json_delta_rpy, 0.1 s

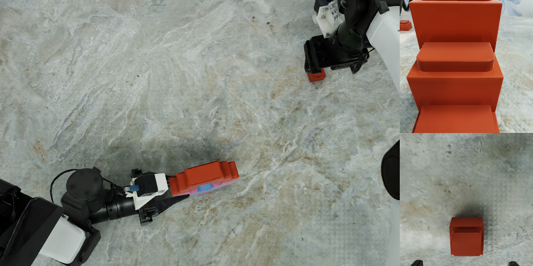R 507 -278 58, 12 2 -99, 17 -99 0, 64. L 253 37 46, 21 -96 -21, -98 -22 2, 31. Camera 152 2 742, 29 -1 -96, -4 -100 0

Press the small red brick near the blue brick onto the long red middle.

{"right": {"position": {"x": 1.6, "y": -0.1, "z": -3.9}, "rotation": {"roll": 0.1, "pitch": -0.3, "yaw": 0.0}, "grip": 0.68}, "left": {"grip": 0.00}}
